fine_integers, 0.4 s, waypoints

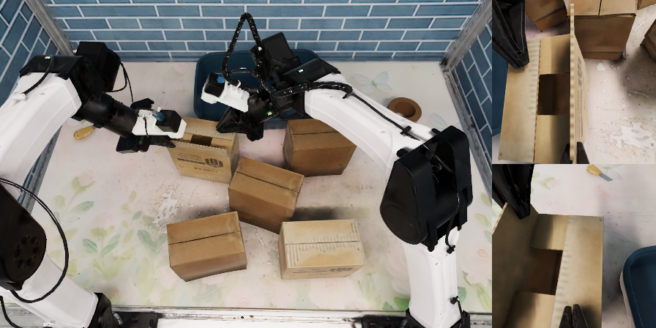R 394 80 155, -1 77 -63, 100 -5 -8, 0. L 345 188 169, 5 -61 -79, -96 18 -20, 2. Camera -2 10 715, 48 3 -88, 2 -100 -2
39437,7995,15518,-17476,-16074,-7456,0,34542,18802,16898,16413,-21232,7677,156

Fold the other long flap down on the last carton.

37612,6984,21171,-16957,-16345,-8250,0,34544,18790,16858,16411,-21263,7713,3706
